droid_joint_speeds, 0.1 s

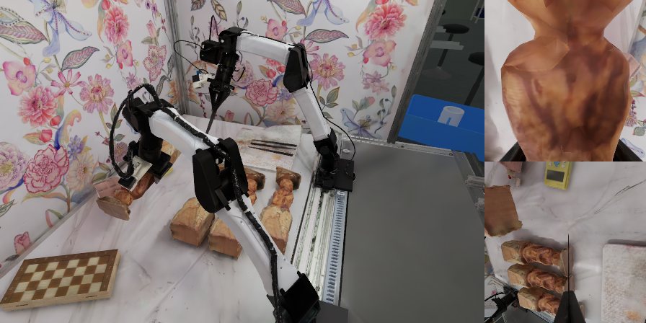R joints -3 121 131 -92 -29 5, 422 -248 234, 15 47 -87, -8 -87 -49, 2. L joints -26 142 147 -73 -6 -116, 507 77 150, 39 -7 -92, 92 3 39, 74. Camera 11 595 675, 28 -75 -59, -94 -34 -1

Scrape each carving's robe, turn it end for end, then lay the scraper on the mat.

[0.00, 0.00, 0.00, 0.00, 0.00, 0.00, 1.00, 0.00, -0.08, -0.14, 0.06, 0.00, 0.07, 0.66]
